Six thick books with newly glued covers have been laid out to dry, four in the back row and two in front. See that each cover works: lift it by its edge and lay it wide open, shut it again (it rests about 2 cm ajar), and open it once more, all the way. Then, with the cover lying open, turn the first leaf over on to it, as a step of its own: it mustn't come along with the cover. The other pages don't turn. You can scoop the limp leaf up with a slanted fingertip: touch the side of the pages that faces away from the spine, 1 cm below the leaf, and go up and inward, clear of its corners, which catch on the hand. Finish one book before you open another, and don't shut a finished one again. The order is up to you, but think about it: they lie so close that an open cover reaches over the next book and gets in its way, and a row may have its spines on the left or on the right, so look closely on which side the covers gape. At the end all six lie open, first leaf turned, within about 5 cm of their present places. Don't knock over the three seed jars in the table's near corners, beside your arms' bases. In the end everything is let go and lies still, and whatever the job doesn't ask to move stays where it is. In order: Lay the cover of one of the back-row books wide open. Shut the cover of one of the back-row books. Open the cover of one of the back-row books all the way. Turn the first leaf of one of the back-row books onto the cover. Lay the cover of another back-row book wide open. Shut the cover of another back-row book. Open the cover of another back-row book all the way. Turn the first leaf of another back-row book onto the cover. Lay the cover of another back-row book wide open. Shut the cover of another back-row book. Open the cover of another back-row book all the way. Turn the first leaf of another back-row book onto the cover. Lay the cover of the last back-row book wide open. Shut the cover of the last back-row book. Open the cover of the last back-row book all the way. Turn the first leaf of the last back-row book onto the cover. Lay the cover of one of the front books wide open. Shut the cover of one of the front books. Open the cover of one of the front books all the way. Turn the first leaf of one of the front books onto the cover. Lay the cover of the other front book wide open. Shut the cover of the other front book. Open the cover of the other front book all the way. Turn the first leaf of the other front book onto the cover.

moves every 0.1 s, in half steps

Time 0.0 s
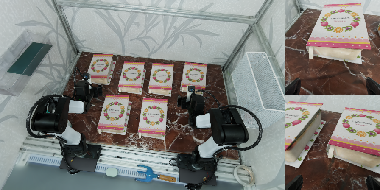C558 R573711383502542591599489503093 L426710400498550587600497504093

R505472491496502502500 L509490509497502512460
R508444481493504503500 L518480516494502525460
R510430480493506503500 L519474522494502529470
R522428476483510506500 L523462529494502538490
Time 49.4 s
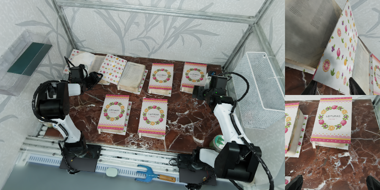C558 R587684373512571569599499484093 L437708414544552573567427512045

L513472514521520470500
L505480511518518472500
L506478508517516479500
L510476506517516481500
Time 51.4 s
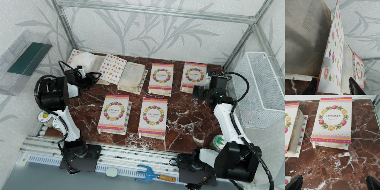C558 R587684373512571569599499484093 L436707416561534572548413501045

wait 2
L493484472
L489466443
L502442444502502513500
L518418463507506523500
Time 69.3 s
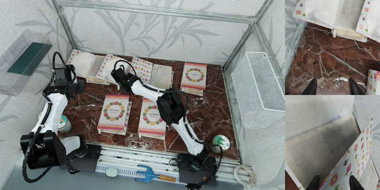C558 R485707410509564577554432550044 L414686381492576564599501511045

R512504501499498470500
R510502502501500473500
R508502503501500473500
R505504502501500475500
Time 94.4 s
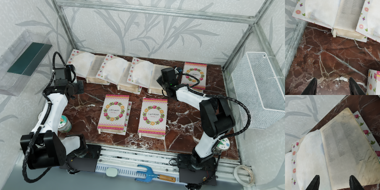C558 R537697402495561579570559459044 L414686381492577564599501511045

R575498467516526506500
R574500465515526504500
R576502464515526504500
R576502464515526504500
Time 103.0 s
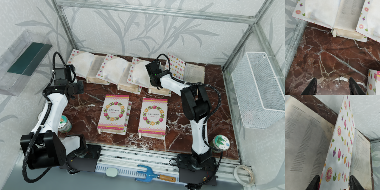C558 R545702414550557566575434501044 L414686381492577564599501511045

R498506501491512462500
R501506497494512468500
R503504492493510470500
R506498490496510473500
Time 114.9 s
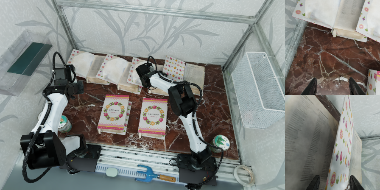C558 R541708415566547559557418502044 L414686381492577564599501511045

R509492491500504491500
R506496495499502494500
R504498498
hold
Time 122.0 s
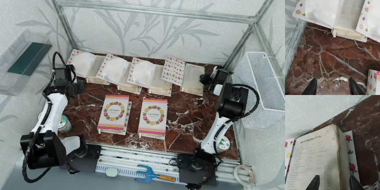C558 R607715421494557582584547473044 L414686381492577564599501511045

R473468508502494499500
R483444506500494500500
R487428506
R482416509503496501500
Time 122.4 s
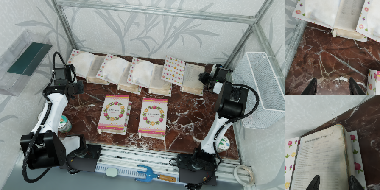C558 R606711421493558581584547474044 L414686381492577564599501511045

R466414512504494503500
R452422511500492504500
R440424513496492506500
R434420511493492508500
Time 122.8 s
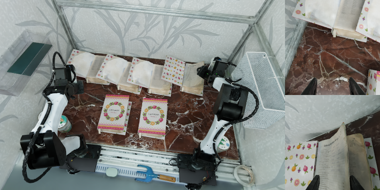C558 R598700424489558581586547478044 L414686381492577564599501511045

R425420513491492509500
R418420514488492508500
R416440513486492509500
R416458509486492509500
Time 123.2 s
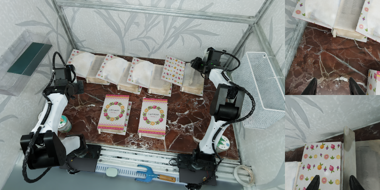C558 R584687429481559578586548484044 L414686381492577564599501511045

R432480506486496509500
R435500507484496508500
R439512511484496508500
R442520514484496508500
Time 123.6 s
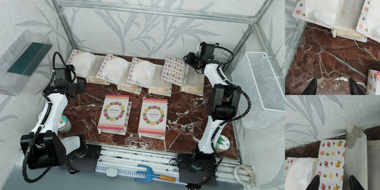C558 R572682431475561575586550488044 L414686381492577564599501511045

R458530509483498506500
R469526506485500505500
R477516507486502504500
R479508508489502505500
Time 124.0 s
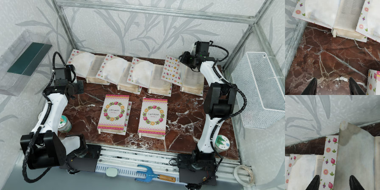C558 R565683432472564572585551488044 L414686381492577564599501511045

R479508508491502504500
R483514506491502504500
R485518505490502502500
R487518506490502502500
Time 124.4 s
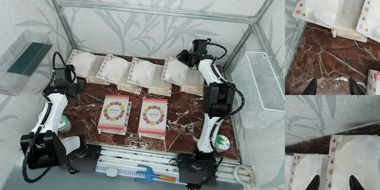C558 R562682433471565570585551488044 L414686381492577564599501511045

R486514507490500502500
R488514508493500503500
R494516505493502503500
R499522503493504503500
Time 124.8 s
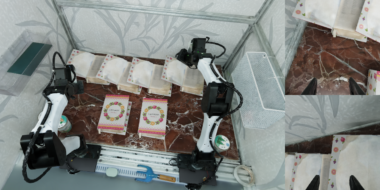C558 R560681433470565569585552488044 L414686381492577564599501511045

R501522502492504502500
R500520504494504501500
R500520504495502503500
R500516504
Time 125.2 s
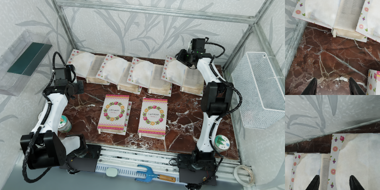C558 R560683434470567568584552487044 L414686381492577564599501511045

R501510502
hold
R503496501
R503494501
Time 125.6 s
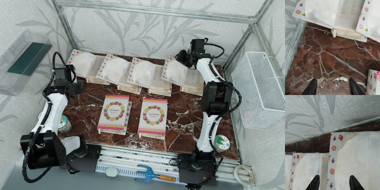C558 R560684434470567568584552486044 L414686381492577564599501511045

R503496501
R503496501
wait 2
R508478483502500495500 L523494492499504512500
R513458467502500490500 L547490482499508521500
R523448450500500487500 L565492474499508527500
R527436434502500481500 L562498467498502528500
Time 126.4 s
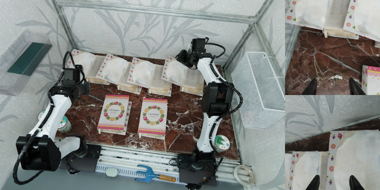C558 R561681431472569567586550485044 L424684379492575566600509502045

R533446420503500479500 L551504463496494529500
R539466413502500477500 L544510462494492529500
R544486411500502476500 L540508463497490530500
R546494414500502476500 L539506466498488529500
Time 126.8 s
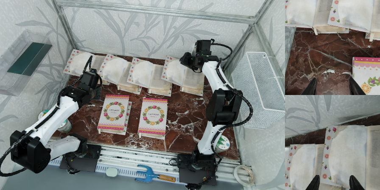C558 R565676419478571567590542485044 L437686374487575565598521495045

R545494417502500477500 L541502470500488529500
R544490420504500476500 L542496471502488528500
R542488420504500476500 L543494473504488527500
R541486423506500475500 L542496471504490527500
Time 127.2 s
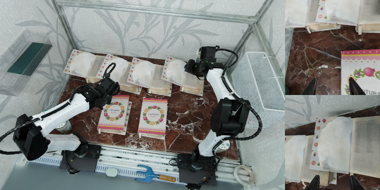C558 R571677406486573567593532484044 L449687369480574564594533492045

R541490423506500475500 L540500472505490529500
R543494422506500475500 L540500472507490528500
R543498422506500475500 L542502471507492530500
R542498425506500475500 L542502471507494530500
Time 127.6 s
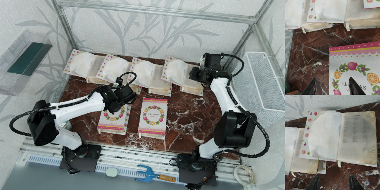C558 R577677394493574567596523484044 L462689365473572565590542490045

R540504426506500475500 L540506472506494531500
R539508428506498475500 L539506475506496532500
R539518428505498473500 L538512473507496534500
R538524431505500473500 L538514473507500534500
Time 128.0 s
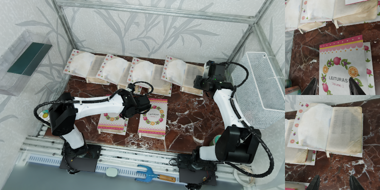C558 R582680382501574568598513484044 L473693360467568565584552488045

R537530434504500471500 L536518472506500537500
R538530436504500471500 L533522476505502539500
R529518458505500478500 L525528477506504541500
R518506478506500484500 L515530480506506541500
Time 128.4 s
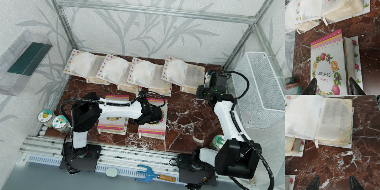C558 R586684373509573568599502484044 L482700355459564565576563486045

R511496495506498490500 L502520486506504537500
R507500497504498494500 L496516495507502528500
R506502495 L489514501508502521500
R506502493 L486514502506502517500
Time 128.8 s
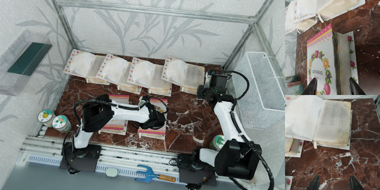C558 R587684373510572568599500485044 L484705354455561566571568486045

R504502494 L486514504508502516500
R503498496 L486512502507504514500
L480510505506502517500
L475508507505500520500
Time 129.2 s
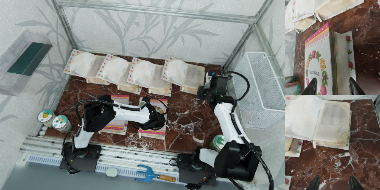C558 R587684373511571569599499485044 L485707354455560566571569486045

L471506509505500520500
L468506511503498521500
L468502511503498521500
L470500512505498520500
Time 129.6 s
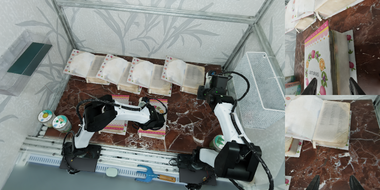C558 R587684373511571569599499485044 L484708354453560565571570487045

L473500508505500520500
L474498506504502518500
L476496505504502518500
L476496505504502518500
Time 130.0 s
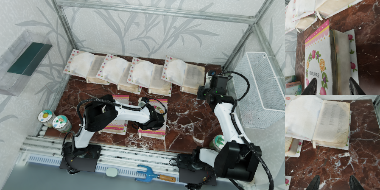C558 R587684373511571569599499485044 L483709355452558566569571487045

L480494505503500516500
L482496504502500513500
L487496502500500509500
L494496501
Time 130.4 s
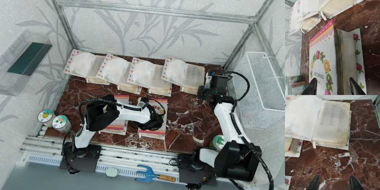C558 R587684373511571569599499485044 L481708355449555566565575488045

hold
hold
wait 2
L494502505500496500500
L487504510500494500500
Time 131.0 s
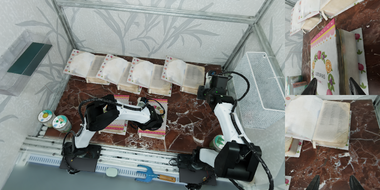C558 R587684373511571569599499485044 L480708356448554566564576488045

L474504524500486500500
L463504533498482501500
L470486516498486501500
L482470495499496503500
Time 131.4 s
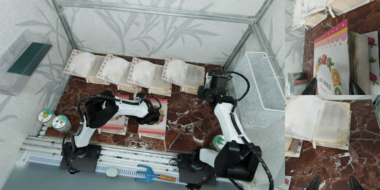C558 R587684373511571569599499485044 L475708360442554561565576494045

L482452486492498488500
L476438491486496471500
L465424497481496456500
L461426501479496450500
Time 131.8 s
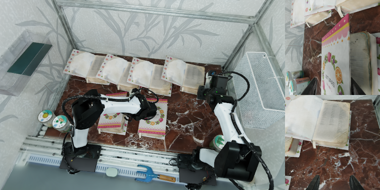C558 R587684373511571569599499485044 L470698360448563558574567493045

L457442503477498451500
L461456503476502454500
L462464505478506453500
L463464506480510452500
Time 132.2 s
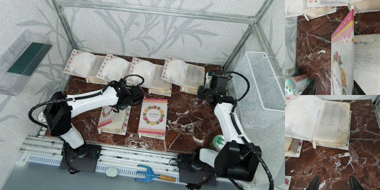C558 R587684373511571569599499485044 L459689361461578549587549492045

L462468509482512449500
L464472513483514446500
L470480516488516446500
L481486520490520447500
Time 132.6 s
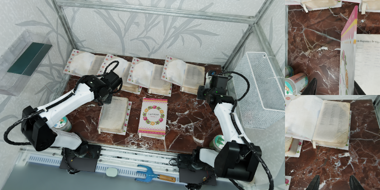C558 R587684373511571569599499485044 L446686363477588541596528493045

L489492523495522447500
L492492526499522447500
L497494530505524449500
L498492534509524449500
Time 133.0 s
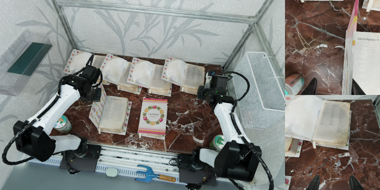C558 R587684373511571569599499485044 L437688364495594534599508493045

L499496540514524449500
L496498544518522449500
L494502549523522451500
L492504554528520451500
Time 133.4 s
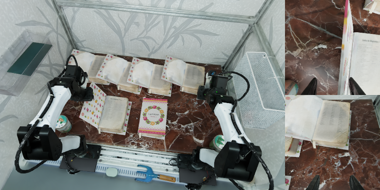C558 R587684373511571569599499485044 L429693366513594531599488496045

L490508562531520454500
L488514568532518456500
L489518570533518458500
L489520571536516459500
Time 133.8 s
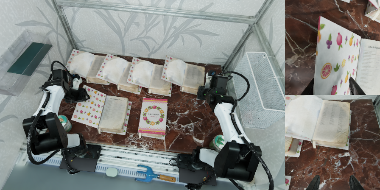C558 R587684373511571569599499485044 L422701369530590533595469499045

L503500563536516470500
L507498561538514473500
L507494561540512477500
L504502560537510476500
